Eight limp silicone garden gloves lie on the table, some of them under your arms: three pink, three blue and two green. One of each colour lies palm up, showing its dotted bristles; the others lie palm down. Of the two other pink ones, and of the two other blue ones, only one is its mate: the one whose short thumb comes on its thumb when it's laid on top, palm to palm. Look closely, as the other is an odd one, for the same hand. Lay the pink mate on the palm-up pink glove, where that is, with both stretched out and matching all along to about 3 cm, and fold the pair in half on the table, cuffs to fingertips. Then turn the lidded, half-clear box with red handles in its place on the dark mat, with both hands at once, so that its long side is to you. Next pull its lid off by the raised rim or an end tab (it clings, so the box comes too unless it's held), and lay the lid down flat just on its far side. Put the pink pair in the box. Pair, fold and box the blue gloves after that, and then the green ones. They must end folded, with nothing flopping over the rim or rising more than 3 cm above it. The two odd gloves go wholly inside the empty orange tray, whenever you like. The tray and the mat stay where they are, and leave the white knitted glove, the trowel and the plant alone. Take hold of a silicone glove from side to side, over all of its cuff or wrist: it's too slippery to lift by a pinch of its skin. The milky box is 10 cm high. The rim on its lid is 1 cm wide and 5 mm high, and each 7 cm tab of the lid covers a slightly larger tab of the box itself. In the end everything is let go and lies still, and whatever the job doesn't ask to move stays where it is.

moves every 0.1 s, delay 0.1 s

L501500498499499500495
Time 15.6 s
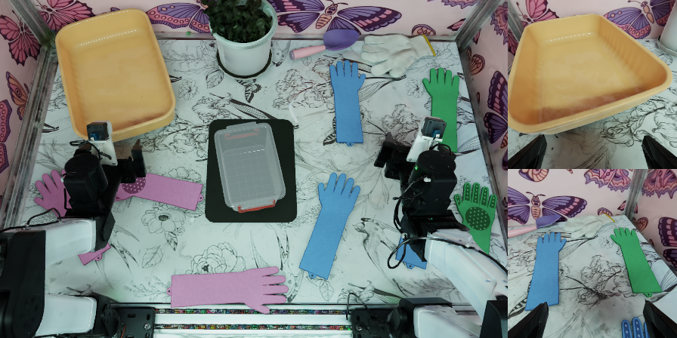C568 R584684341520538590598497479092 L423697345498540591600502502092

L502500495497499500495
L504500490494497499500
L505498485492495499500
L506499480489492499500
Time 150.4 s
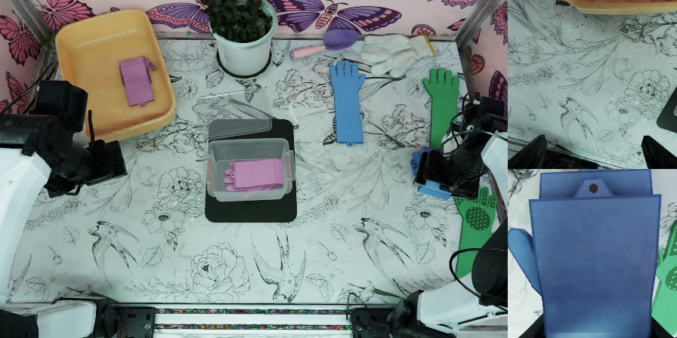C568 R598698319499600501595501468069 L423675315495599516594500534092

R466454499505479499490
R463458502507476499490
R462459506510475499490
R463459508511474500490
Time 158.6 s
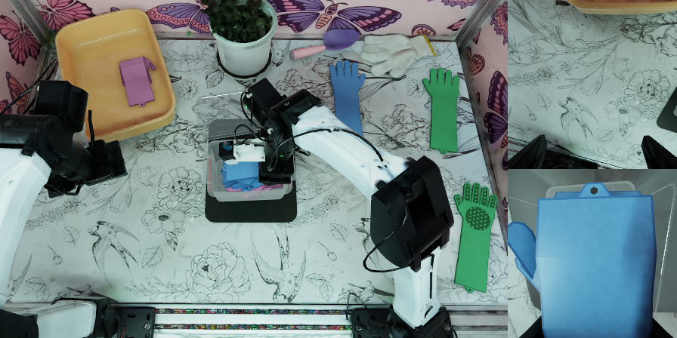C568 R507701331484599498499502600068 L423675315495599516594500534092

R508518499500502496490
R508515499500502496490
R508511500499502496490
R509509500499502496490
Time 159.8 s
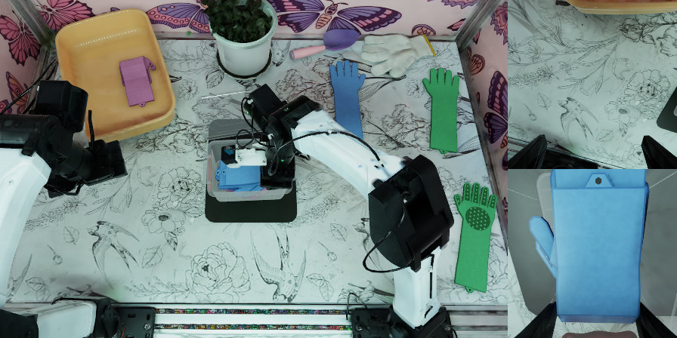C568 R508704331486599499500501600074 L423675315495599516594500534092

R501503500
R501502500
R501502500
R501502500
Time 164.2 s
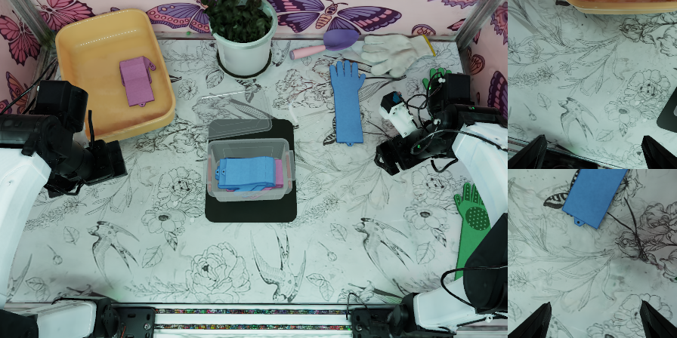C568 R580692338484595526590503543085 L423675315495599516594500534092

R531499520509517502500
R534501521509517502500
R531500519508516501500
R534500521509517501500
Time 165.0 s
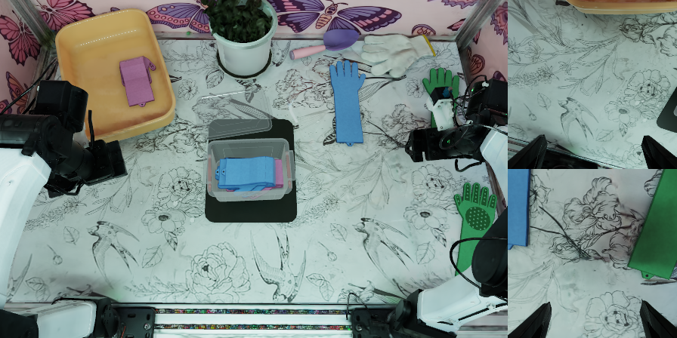C568 R600699343492593535599505509085 L423675315495599516594500534092

R538492525510517497500
R529488523510512497500
R525486522510511496500
R522485521509509496500
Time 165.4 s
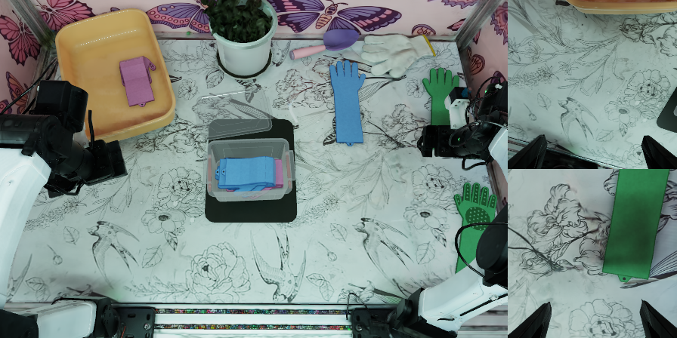C568 R608701346497593538600505496085 L423675315495599516594500534092

R523486520509509496500
R523487519508509496500
R520487517508508496500
R517486517507506496500
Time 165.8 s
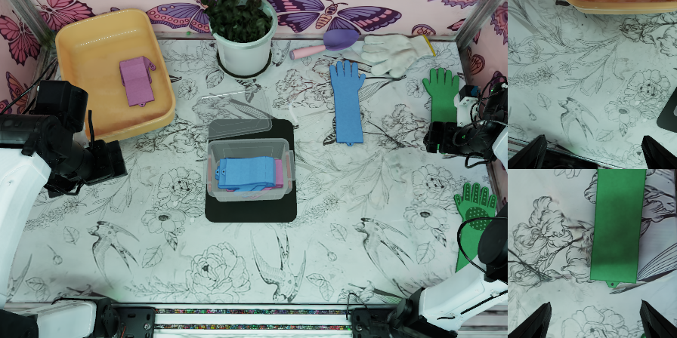C568 R612702347500592539599505489085 L423675315495599516594500534092

R517485517508505496500
R517485517508505495500
R518486516507506495500
R516486516507505496500
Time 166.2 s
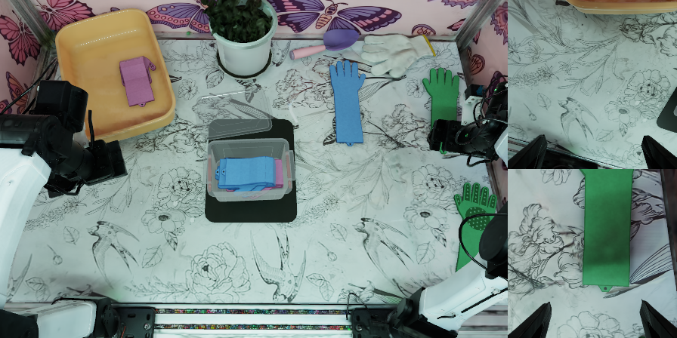C568 R615702348503591540599504484085 L423675315495599516594500534092

R513486515507504496500
R511485514507503496500
R509484513507502496500
R509485513506501496500
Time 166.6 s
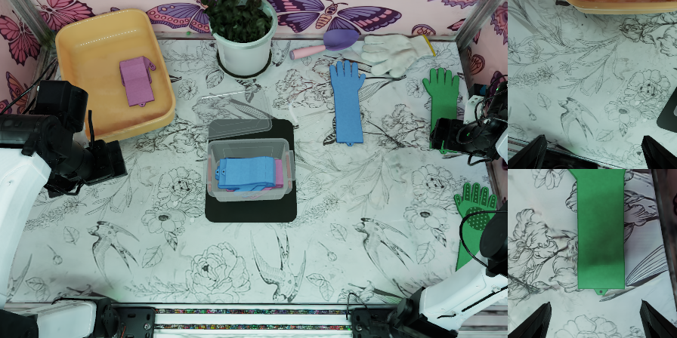C568 R616703349504591541598504482085 L423675315495599516594500534092

R508485513506501496500
R507486511506501496500
R505490508504501497500
R503494503
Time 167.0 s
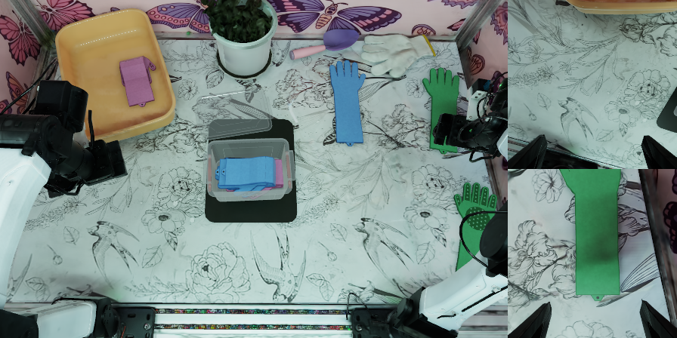C568 R618700352506590544598503481085 L423675315495599516594500534092

R501495502
R500495501
R500496501
R499497500
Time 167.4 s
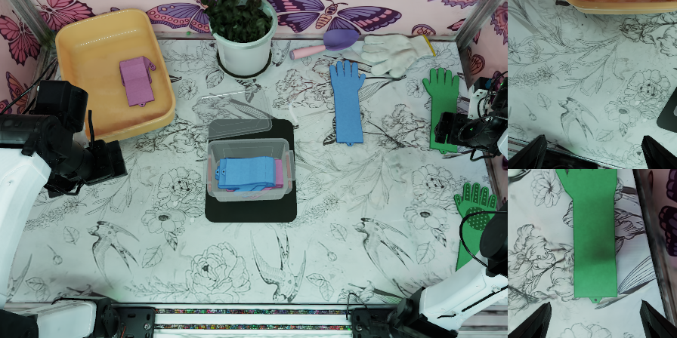C568 R619700352508589545598502480085 L423675315495599516594500534092

R499497500
R499497500
R499497500
R499497500
R500497500
R500498500
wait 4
R499508499
R499516499
R500528499
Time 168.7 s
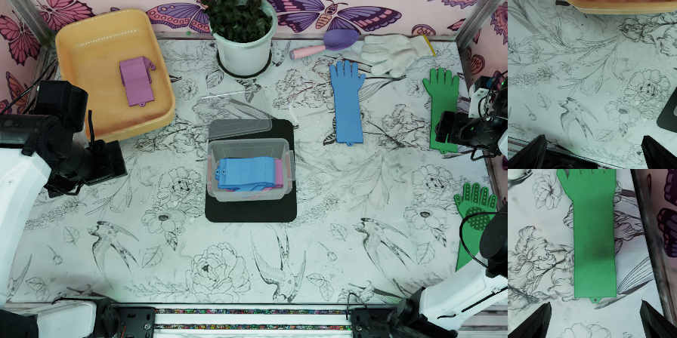C568 R619699353508589546598501480085 L423675315495599516594500534092

R499537498
R499541498
R499541499
R499539498
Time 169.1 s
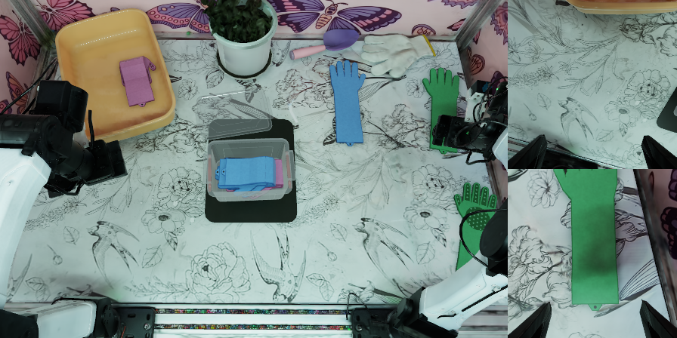C568 R619705353509588547598501480085 L423675315495599516594500534092

R499535497
R499532497
R498530496498499502500
R497530495497499502500
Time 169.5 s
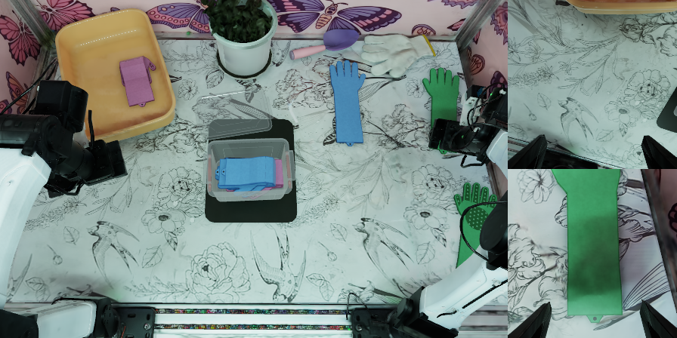C568 R619709354509587548598501480085 L423675315495599516594500534092

R497531494496499502500
R497531494496499502500
R497530493496499502500
R496528492496499502500
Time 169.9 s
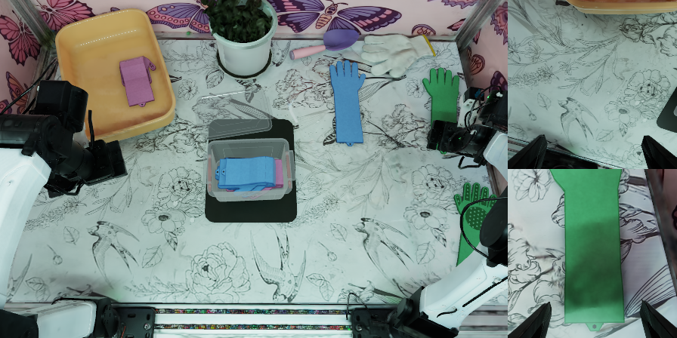C568 R619711354509587549598501480085 L423675315495599516594500534092

R497525493496499502500
R497523493496499502500
R497523493496499503500
R496523492496499503500
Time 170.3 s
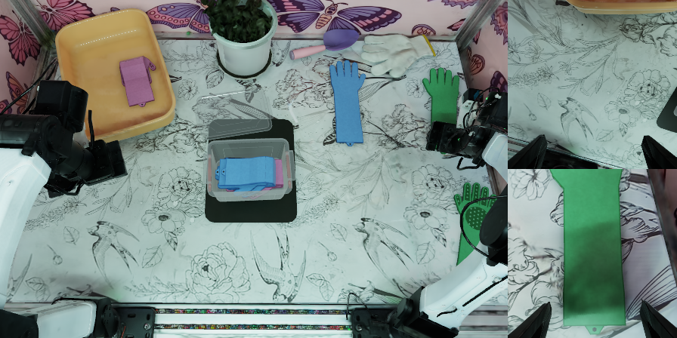C568 R619712354509587549598501480086 L423675315495599516594500534092

R496523492496499503500
R496520492496499502500
R497512495497499502500
R498508497
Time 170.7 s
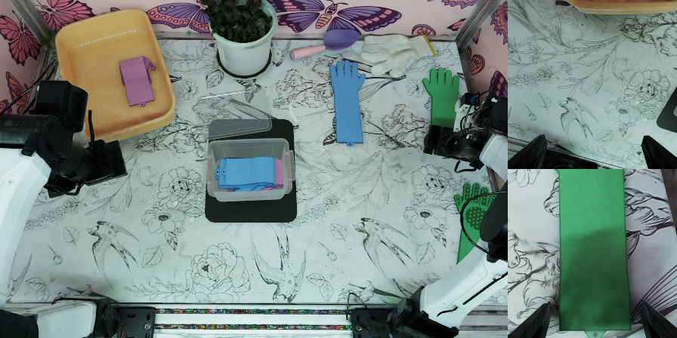C568 R619715353508588548598501480086 L423675315495599516594500534092

R498508496
R498508496
R498508496
R498508496
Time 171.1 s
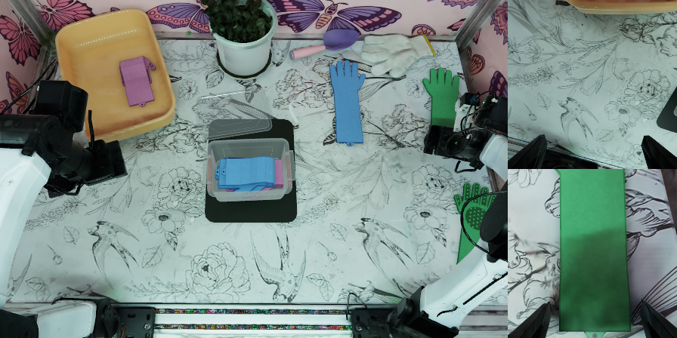C568 R619715353508588548598501481086 L423675315495599516594500534092

R498508496
R498508496
R498508496
R498508496
R498508496
R498505496
R498503496
R498503496498500501464
R498503496498500501464
R497504495497500501481
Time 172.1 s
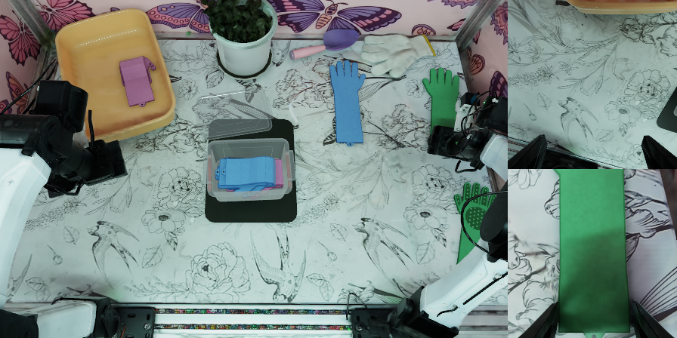C568 R619715354508587548598502481068 L423675315495599516594500534092

R496504495497500501485
R496504495497500501485
R497504495497500501485
R497498494497500501490
R497493493497501501490
R497480492
R497467490
R497447488
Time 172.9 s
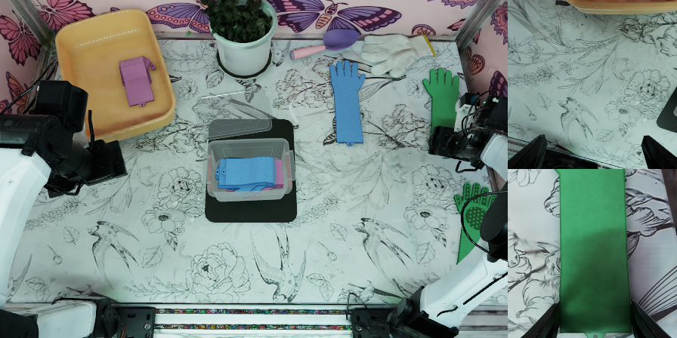C568 R618715352506589545598502481066 L423675315495599516594500534092

R497429489
R501410496506501497490
R504421504509501496490
R504421501509501496490
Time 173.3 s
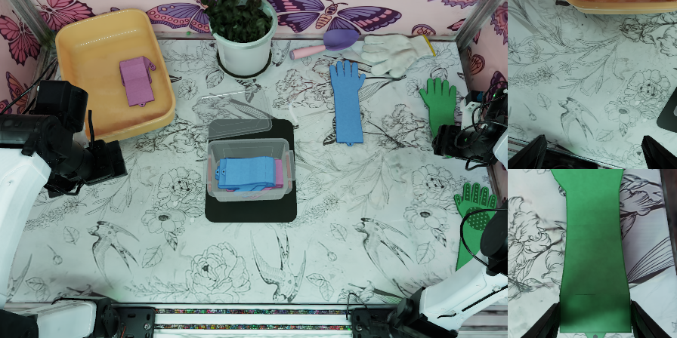C568 R616703347504592540598504481066 L423675315495599516594500534092

R502423496507501497490
R502414494506501497490
R503424498509501497490
R502421495509501496490
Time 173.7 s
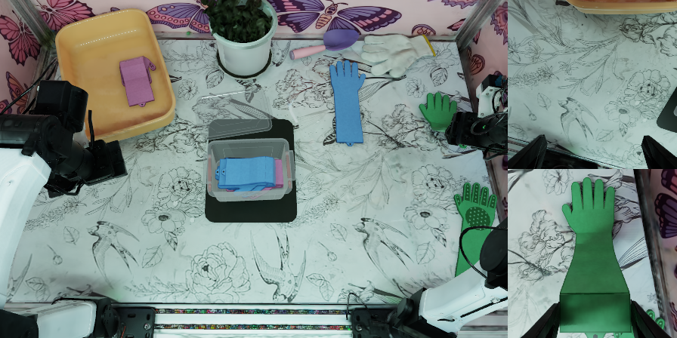C568 R617685346505591540598503481066 L423675315495599516594500534092

R501422490507501497490
R508422485507502497490
R516422481509503496490
R524440473507504496490
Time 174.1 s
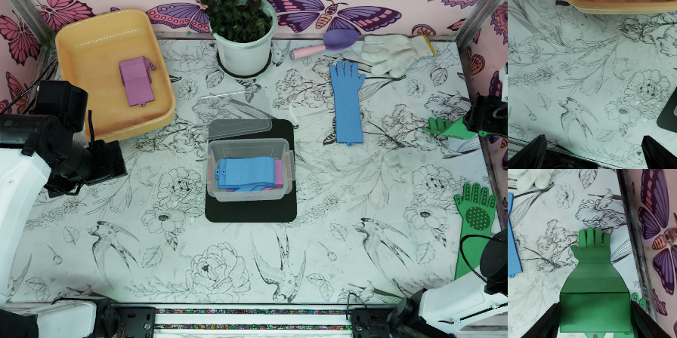C568 R618671344505591540598504479066 L423675315495599516594500534092

R527453471507504496490
R526461474507503496490
R522464480508502495490
R519463487510501494490
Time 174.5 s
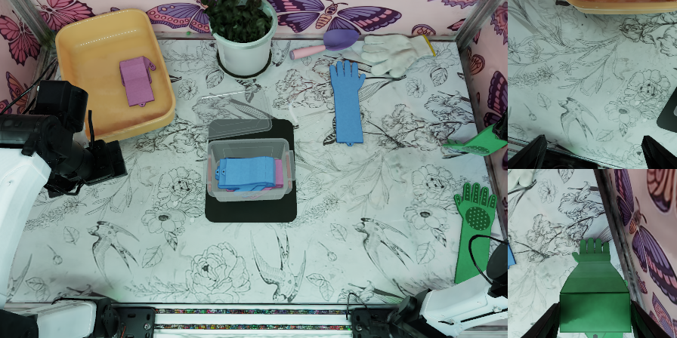C568 R628666333505593536596506472066 L423675315495599516594500534092

R516463492511500493490
R514463494511500492490
R512463496511500492490
R510462499511500492490
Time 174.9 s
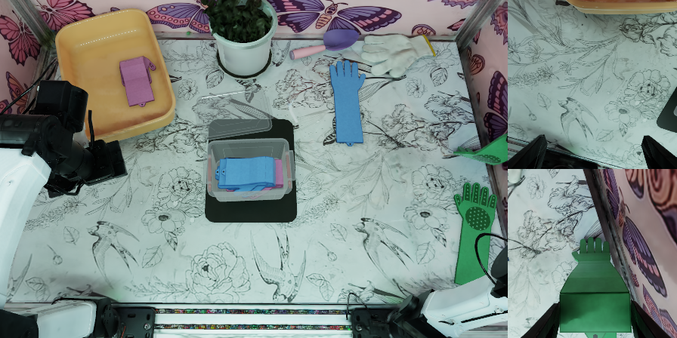C568 R633666329505593536595506470066 L423675315495599516594500534092

R509462499511500492490
R509462500511500491490
R510464499511500491490
R510464499511501491490
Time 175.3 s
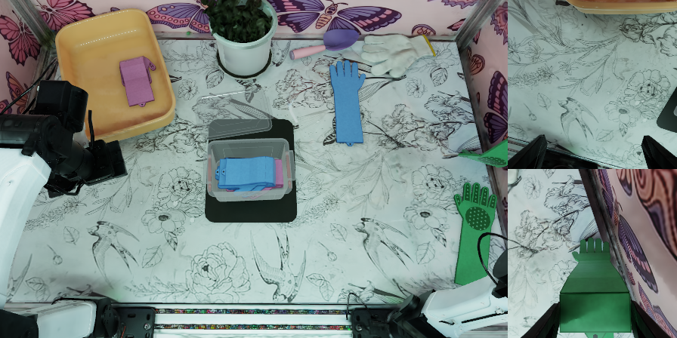C568 R635666327506593536595506469066 L423675315495599516594500534092

R508464500511500492490
R506464502510500492490
R503464503510499491490
R503464504510499491490
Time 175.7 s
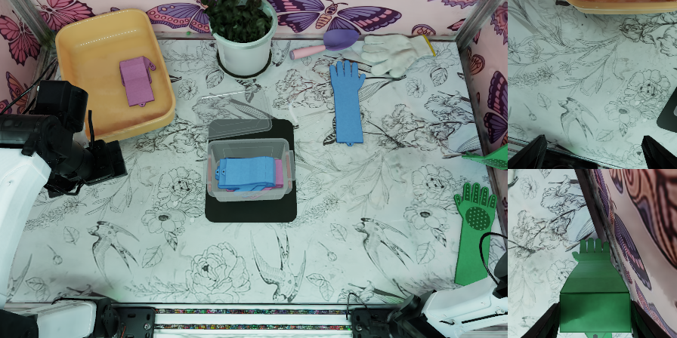C568 R636665326506593536595507468066 L423675315495599516594500534092

R503465504510499491490
R503465504510500491490
R503468504510500492490
R503476504508500494490
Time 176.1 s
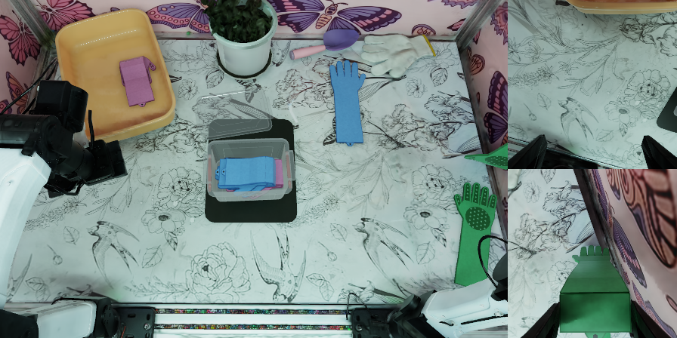C568 R636660326510591541595504469066 L423675315495599516594500534092

R503488504504500497490
R503500504
R502505502
R502506501
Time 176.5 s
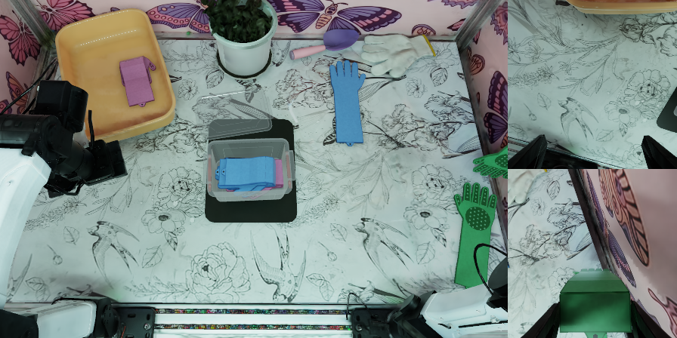C568 R637655327513588546595502469066 L423675315495599516594500534092

R501507501
R501506501
R501506501
R500504500
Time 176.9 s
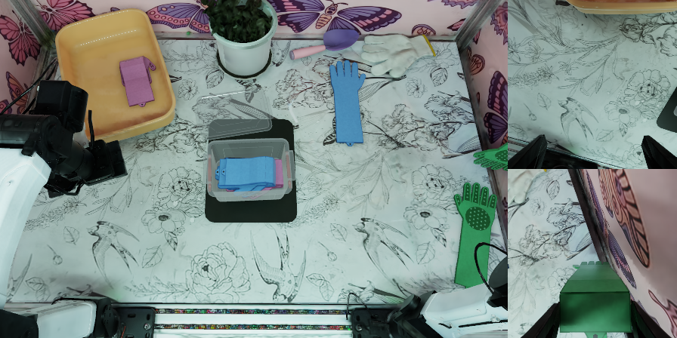C568 R637656327513588545595502469066 L423675315495599516594500534092

hold
hold
hold
hold
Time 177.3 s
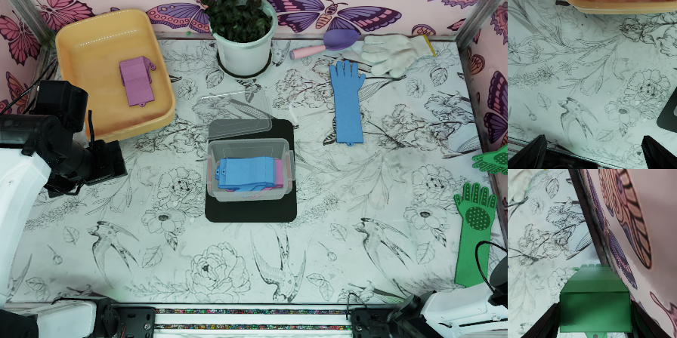C568 R637657328512589545595502469066 L423675315495599516594500534092

hold
hold
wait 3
R499507496
R498513493
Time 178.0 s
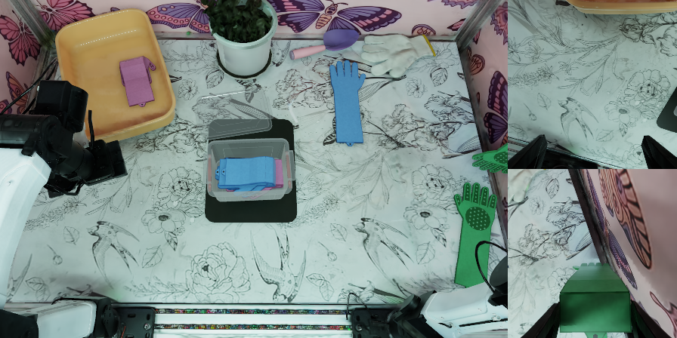C568 R637657328512589545595502469066 L423675315495599516594500534092

R495523485
R494525479502500498490
R495514483504499496490
R496512484505499496490
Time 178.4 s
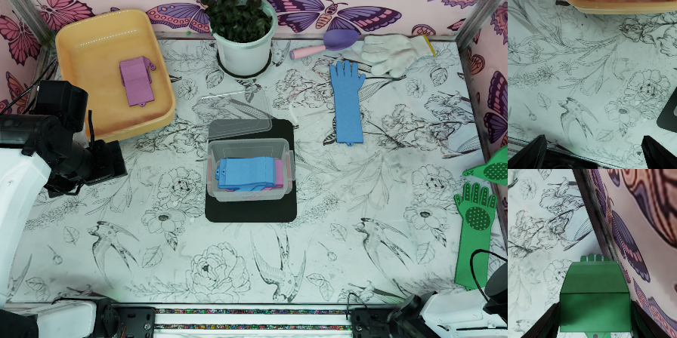C568 R634667321510591541594504468066 L423675315495599516594500534092

R497513484506498495490
R496516482505498496490
R494518480504498497490
R495518480504498496490
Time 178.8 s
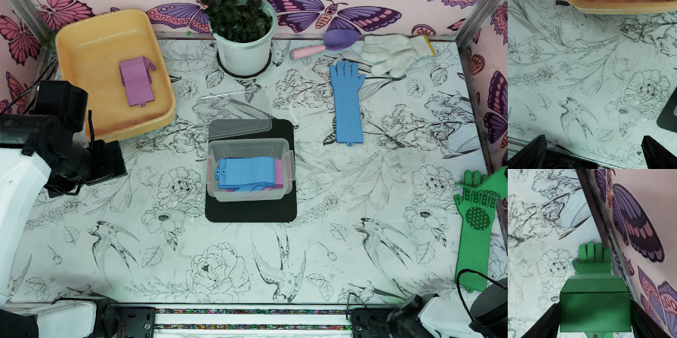C568 R632675314511590542594504467066 L423675315495599516594500534092

R494520480504498497490
R493522477503498497490
R494522478503498496490
R493522478503497496490
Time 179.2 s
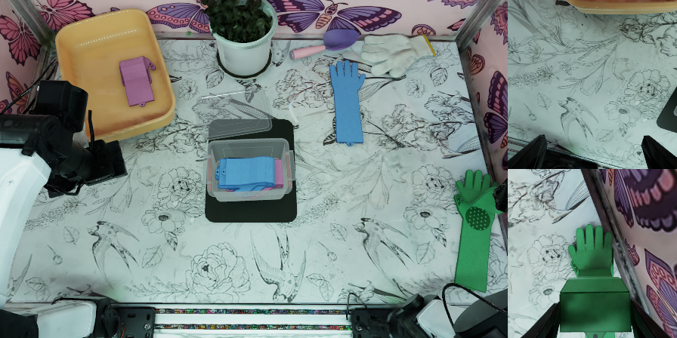C568 R629684306511590542594504467066 L423675315495599516594500534092

R493522477503497497490
R493523477503497497490
R493523477503497497490
R492524477503497497490
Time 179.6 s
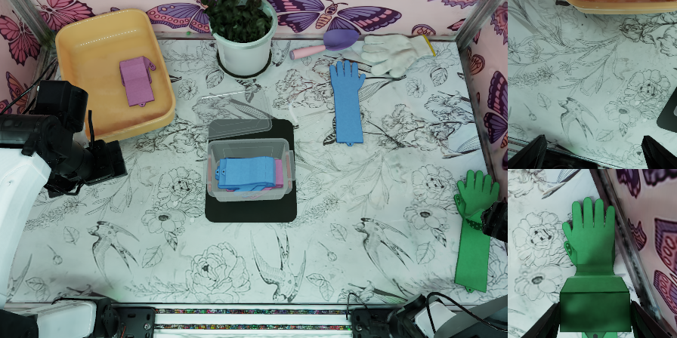C568 R626694295512590543594504466066 L423675315495599516594500534092

R492525476503497497490
R492524477503496497490
R492525476502496497490
R492523478502496497490
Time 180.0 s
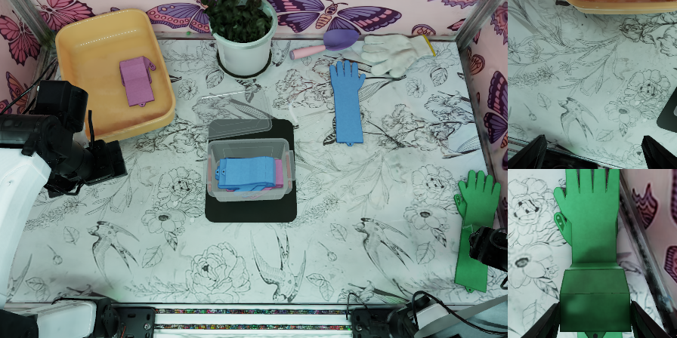C568 R624702287512589543594504465066 L423675315495599516594500534092

R492521480502496497490
R494514486502495497490
R495510489502495497490
R495508490502495498490
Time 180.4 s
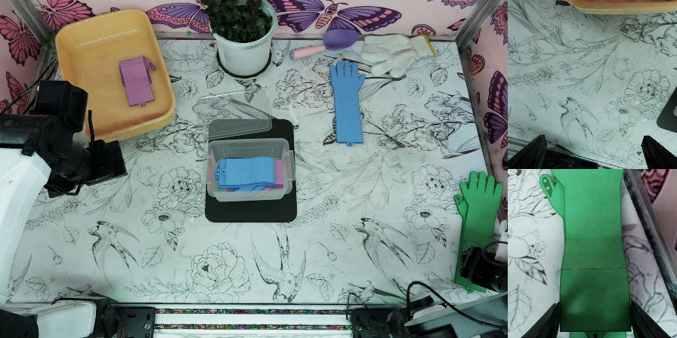C568 R622709279513589543594503465066 L423675315495599516594500534092

R493508490502496498490
R492507492502496499490
R492505494502497499490
R493504496502497500490
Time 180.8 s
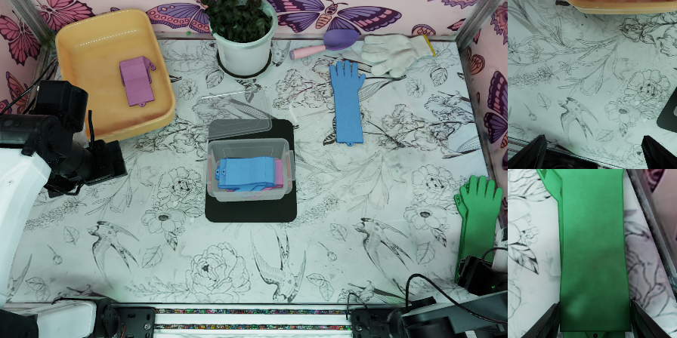C568 R621712275514589544594501467066 L423675315495599516594500534092

R493504495502497500490
R493504494501497501490
R492504494
R491503496501497501490
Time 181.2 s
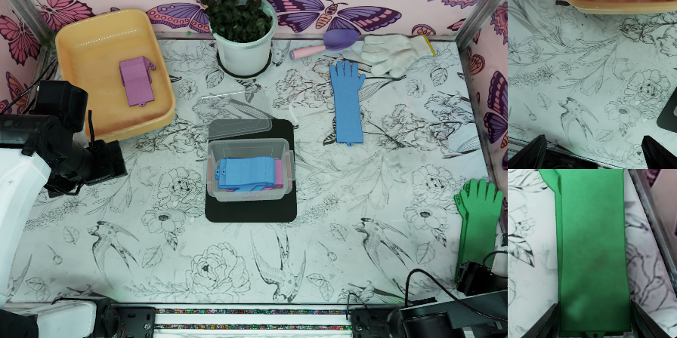C568 R621712273516588544594500467066 L423675315495599516594500534092

R490503498501498502490
R490503500501498503490
R490502501501498503490
R490502501501498503490
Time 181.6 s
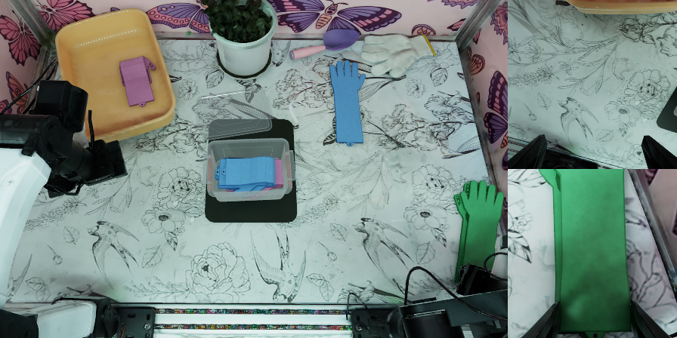C568 R621712272516588544595499468066 L423675315495599516594500534092

R490502501501498503490
R492502501501499503490
R494501501
R497501500
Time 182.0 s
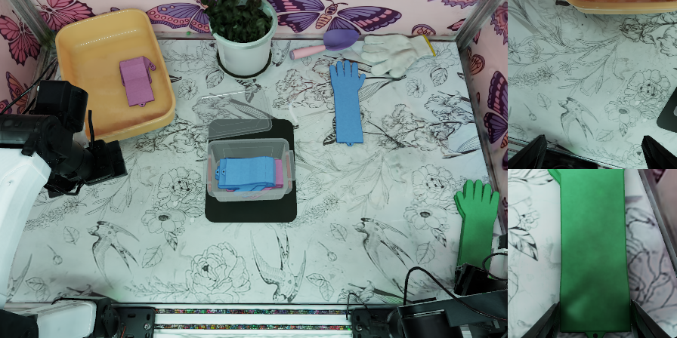C568 R619713273514588545595501469066 L423675315495599516594500534092

hold
hold
hold
hold
R500500500500500500521
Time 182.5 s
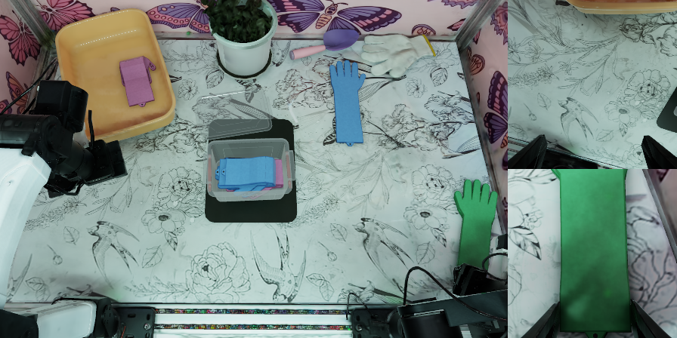C568 R619713273513588545595502469066 L423675315495599516594500534092

R500500500500500500521
R500500500500500500515
hold
hold
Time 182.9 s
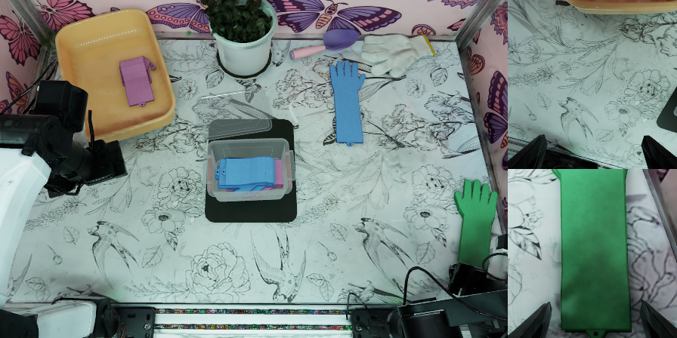C568 R619713273513588545595502469085 L423675315495599516594500534092

hold
R500501498
R499503496
R499505496
R499507498
R500507499
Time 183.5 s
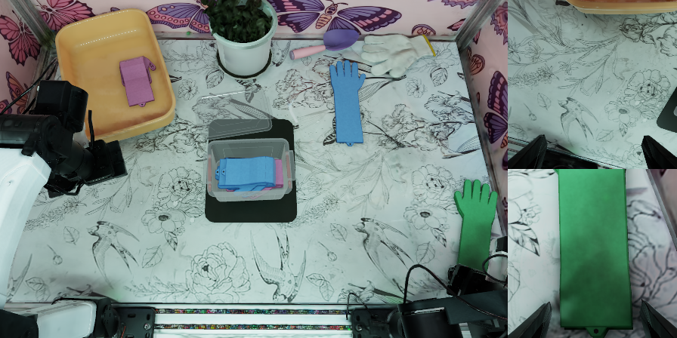C568 R618714271513588545595503468085 L423675315495599516594500534092

R502507500
R503507500
R502507500
R500507499
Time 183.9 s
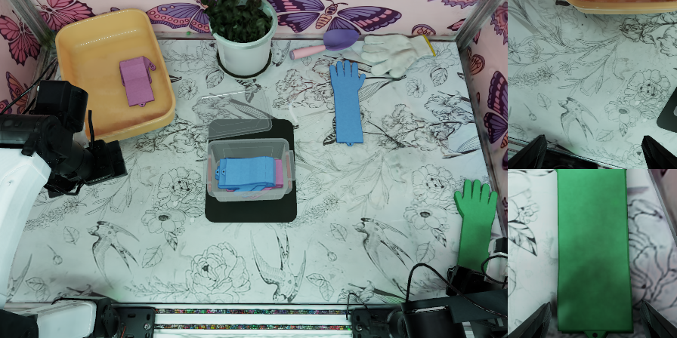C568 R619715272514588546595502469085 L423675315495599516594500534092

R498506498
R498506498
R498507498
R498507498
R498506498
R498505498
R498506498
R498506498
R498506497
R498506497
R498506497
R498504498
R498502498
R498503498498500501465
